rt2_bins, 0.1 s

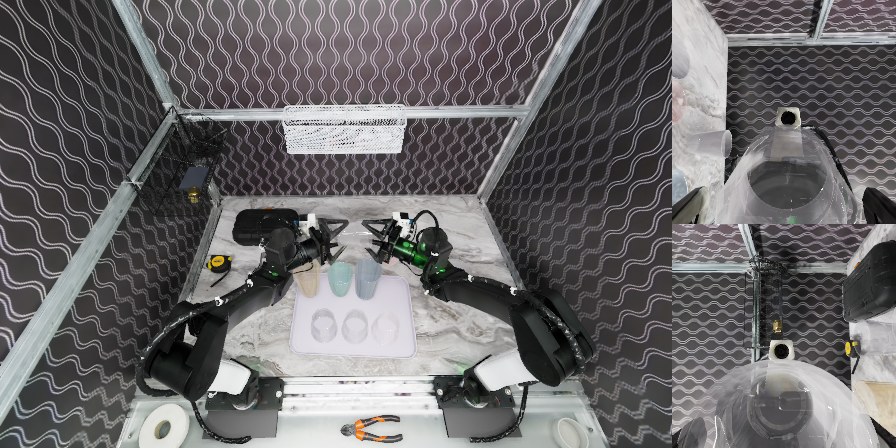R 347 -24 266, 49 87 1, 2 0 -100, 83. L 342 39 267, 49 -87 -2, 2 -1 100, 93. Camera -123 58 881, 63 0 -77, -1 -100 -1

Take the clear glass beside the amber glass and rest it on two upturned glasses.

0 128 128 128 128 128 128 40 128 128 128 128 128 128 1
